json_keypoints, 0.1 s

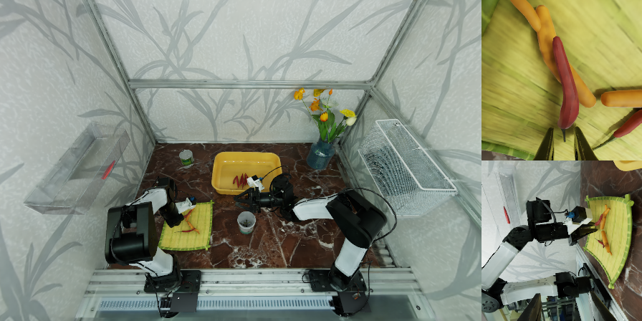R 250 66 166, 0 99 -13, -2 -13 -99, 43. L 227 341 23, 1 0 -100, -76 -64 -1, 18. Camera -128 59 868, 64 -1 -76, 0 -100 0
{"right": {"points": [250.4, -52.9, 181.4, 251.2, 70.2, 196.9, 249.7, 62.0, 134.5]}, "left": {"points": [226.8, 340.3, 142.8, 212.9, 328.4, 22.7, 242.1, 353.0, 22.9]}}

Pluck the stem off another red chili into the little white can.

{"right": {"points": [250.5, -52.9, 181.6, 251.2, 70.2, 197.5, 249.8, 62.0, 134.4]}, "left": {"points": [227.7, 340.5, 138.6, 212.4, 328.4, 18.6, 242.3, 353.5, 18.6]}}
